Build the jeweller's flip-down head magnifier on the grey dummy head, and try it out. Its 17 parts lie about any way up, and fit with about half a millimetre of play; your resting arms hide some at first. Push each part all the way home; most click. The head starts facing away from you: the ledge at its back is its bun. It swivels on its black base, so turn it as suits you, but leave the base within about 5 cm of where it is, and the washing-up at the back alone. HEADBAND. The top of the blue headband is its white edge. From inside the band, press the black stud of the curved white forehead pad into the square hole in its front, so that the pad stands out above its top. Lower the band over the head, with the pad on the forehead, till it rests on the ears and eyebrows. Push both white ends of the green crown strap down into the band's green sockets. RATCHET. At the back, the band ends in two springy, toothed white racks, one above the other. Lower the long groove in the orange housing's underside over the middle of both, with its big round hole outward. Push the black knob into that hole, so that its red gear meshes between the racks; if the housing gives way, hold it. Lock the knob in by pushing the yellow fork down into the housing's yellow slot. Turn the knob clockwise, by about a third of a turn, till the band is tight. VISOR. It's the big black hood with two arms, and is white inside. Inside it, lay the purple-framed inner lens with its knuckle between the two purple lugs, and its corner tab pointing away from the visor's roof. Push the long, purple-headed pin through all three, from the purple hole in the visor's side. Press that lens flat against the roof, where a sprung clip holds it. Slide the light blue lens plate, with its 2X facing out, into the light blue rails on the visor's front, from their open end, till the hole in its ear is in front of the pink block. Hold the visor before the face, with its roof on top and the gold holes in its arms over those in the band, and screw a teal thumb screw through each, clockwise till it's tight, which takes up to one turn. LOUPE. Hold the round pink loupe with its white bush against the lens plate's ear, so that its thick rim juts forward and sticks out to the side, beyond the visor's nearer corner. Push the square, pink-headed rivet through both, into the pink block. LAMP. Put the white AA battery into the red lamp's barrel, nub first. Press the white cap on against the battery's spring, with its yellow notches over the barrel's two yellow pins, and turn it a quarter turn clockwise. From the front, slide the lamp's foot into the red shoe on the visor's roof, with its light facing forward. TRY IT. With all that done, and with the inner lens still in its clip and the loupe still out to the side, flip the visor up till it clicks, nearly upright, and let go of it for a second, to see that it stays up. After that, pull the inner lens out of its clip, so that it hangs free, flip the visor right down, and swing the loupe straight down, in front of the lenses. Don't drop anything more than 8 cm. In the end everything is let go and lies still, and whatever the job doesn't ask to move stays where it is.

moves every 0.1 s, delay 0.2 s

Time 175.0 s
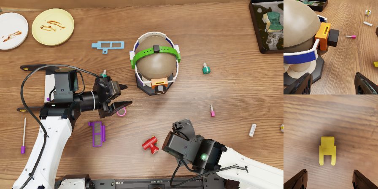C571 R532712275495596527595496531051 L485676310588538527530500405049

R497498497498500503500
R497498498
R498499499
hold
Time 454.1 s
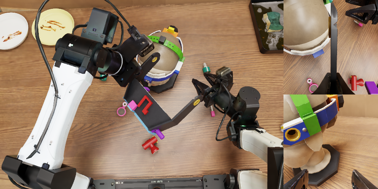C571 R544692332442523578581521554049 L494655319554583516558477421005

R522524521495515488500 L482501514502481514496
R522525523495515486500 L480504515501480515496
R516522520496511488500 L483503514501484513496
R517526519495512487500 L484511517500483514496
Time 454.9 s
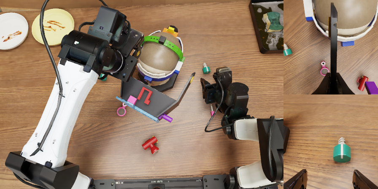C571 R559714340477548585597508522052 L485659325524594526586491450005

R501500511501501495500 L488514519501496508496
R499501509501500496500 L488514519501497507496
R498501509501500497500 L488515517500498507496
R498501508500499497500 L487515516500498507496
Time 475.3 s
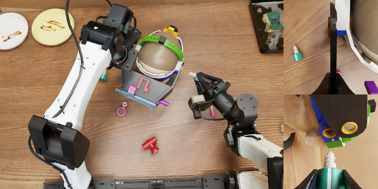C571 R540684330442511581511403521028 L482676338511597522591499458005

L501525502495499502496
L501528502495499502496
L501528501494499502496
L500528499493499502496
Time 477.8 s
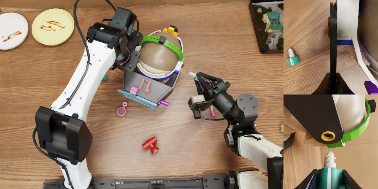C571 R540684330442511581511403521028 L483684340510598519591499459005

L500499502501501499496
L500499502
L501499502
hold
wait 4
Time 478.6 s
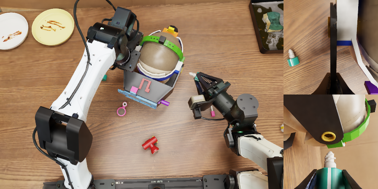C571 R540684330442511581511403521028 L483684340510598520591499459005

hold
L500499501501500499496
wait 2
L500500498
L500500498
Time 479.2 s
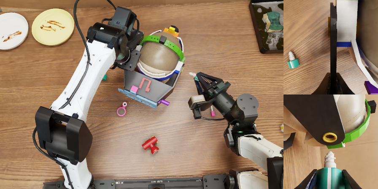C571 R540684330442511581511403521028 L483684341511597521591499458005

L500500498
L499500498
L499499498
L499499498
L499499499
L499499499
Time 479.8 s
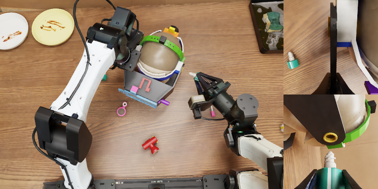C571 R540684330442511581511403521028 L483684341512597521591498458005

L499499499
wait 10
L499499500500501501496
hold
hold
L500498502
L501498502
L501498502
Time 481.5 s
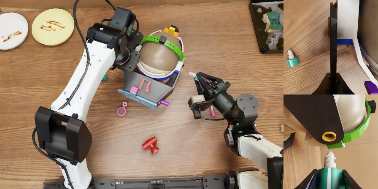C571 R540684330442511581511403521028 L483684340511597520591498458005

L501498502
L500498502
L501498502
L501498501
L501498502
L500498502
L500498502
L501498501
L501498501
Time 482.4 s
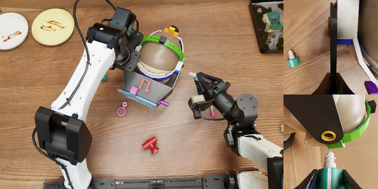C571 R540684330442511581511403521028 L483684340511597520591499458005

hold
hold
hold
hold
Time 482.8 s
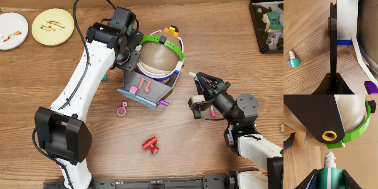C571 R540684330442511581511403522028 L483683340511597520590499457005

R496500501
R492501502500500501490
R491501502
R493499502
R494497504
R494497505
R493496507
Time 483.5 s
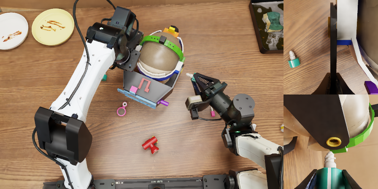C571 R538685330441512580511403523028 L483683340511597520590499457005

R493494507
R495491507503501501490
R497489507504501501490
R498489507503501501490
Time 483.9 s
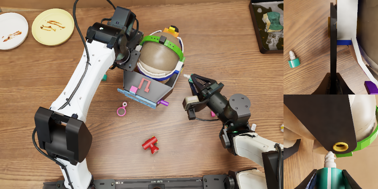C571 R536687330441514580510404524028 L483683340511597520590499457005

R498490506503500501490
R498490506503500501490
R498490506503500501490
R498491505
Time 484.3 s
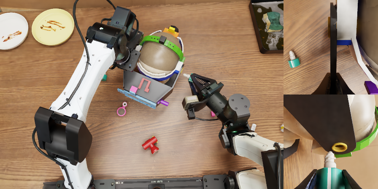C571 R536686330442513580510403524028 L483683340511597520590499457005

R499495503
R499498501
hold
hold
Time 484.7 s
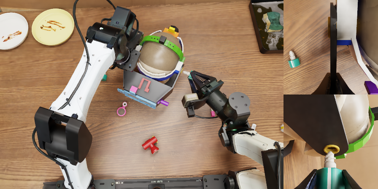C571 R535684332441511580511403521028 L483683340511597520590499457005

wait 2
R498499501500501500490
R496498503501503500490
R498498503
R501500502
R502500501
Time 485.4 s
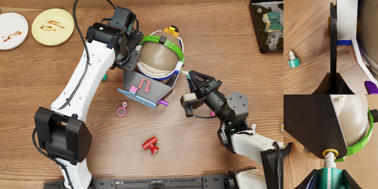C571 R534684332442510581511403521028 L483683340511597520590499457005

hold
hold
hold
R503501499499501499490
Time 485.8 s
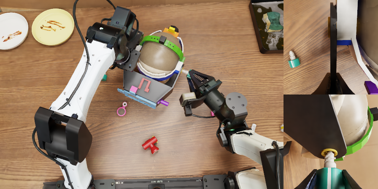C571 R534683332444510582512403520028 L483683340511597520590499457005

R505501499
R505500499
R504496499
R503496498
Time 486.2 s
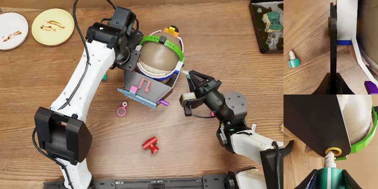C571 R535685332444512582511403522028 L483683340511597520590499457005

R503496498
R503496498
R503497498
R503498499
R502500499
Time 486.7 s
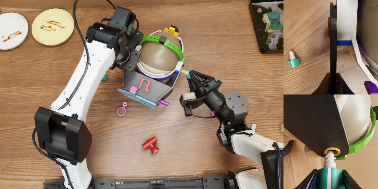C571 R535684332444512582511403521028 L483683340511597520590499457005

R501501499
R500501498
R499502498
R499502498
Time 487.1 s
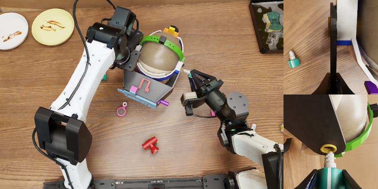C571 R536683332445511583512403520028 L483683340511597520590499457005

R499502498
R499502499
R500502499
R500502499
R500502499
R500502499
R500502499
R500502499
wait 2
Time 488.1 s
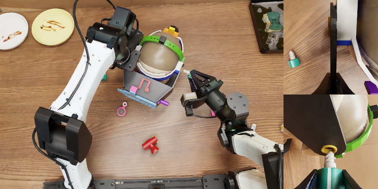C571 R535683332444511582511403520028 L483683340511597520590499457005

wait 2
R498500502
R496501503500500499490
R497500504
R497500504
R497500504
R498500504
R498500504
R498500504
R499500504
R500498504
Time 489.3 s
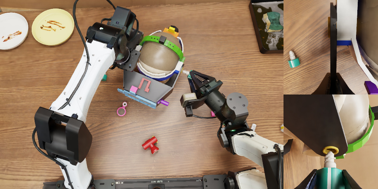C571 R535684332444511582510403521028 L483683340511597520590499457005

R500496504
R499497503
R499499501
R500499500
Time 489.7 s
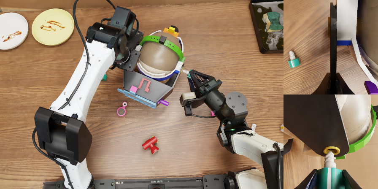C571 R535684333444512582510403521028 L483683340511597520590499457005

hold
hold
hold
hold
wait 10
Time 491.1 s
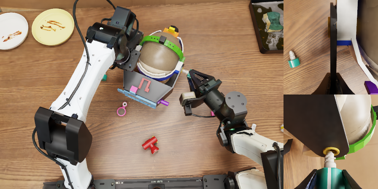C571 R535684333444512582510403521028 L483683340511597520590499457005

hold
R499500501
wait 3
R499502500
hold
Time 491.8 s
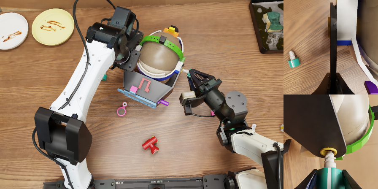C571 R535683333444511582510403520028 L483683340511597520590499457005

hold
R499502500
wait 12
R499500501
hold
hold
hold
hold
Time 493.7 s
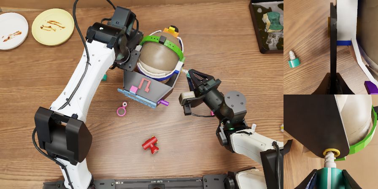C571 R534684333444512582510403521028 L483683340511597520591499458005

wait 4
R498499500500499500490
R497499500500497501490
R497499500
R496499500
R497499500
R497499500
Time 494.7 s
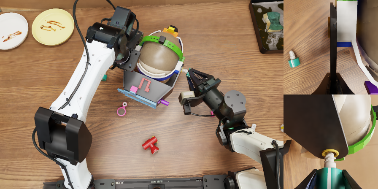C571 R534684334444511582510403520028 L483683340511597520591499458005

R497499500
R497499500
R497499500
R497499500
R497499500
R497499500
R497499499
R497498498
R497498498
R496498497
R496498497
R496498497
R496498497
R496498497
R496498497
R496498497
R496498497
R496498497
R496497497
R496497496
R496497495
R496497495
R496496495
R496496495
R496496496
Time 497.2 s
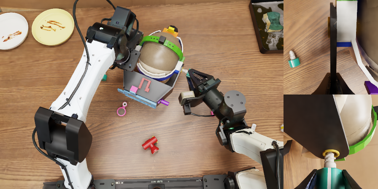C571 R534684333444512582510403521028 L483683340511597520591499458005

R496496496
R496496496
R497496496
R497496496
R498498497
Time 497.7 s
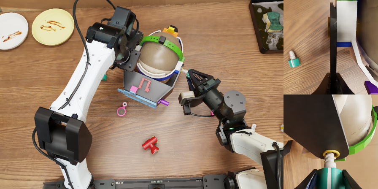C571 R534684333444512582510403521028 L483683340511597520591499458005

R498498497
R498498498
R499498498
R499498498
R499499498
R499499498
R499499498
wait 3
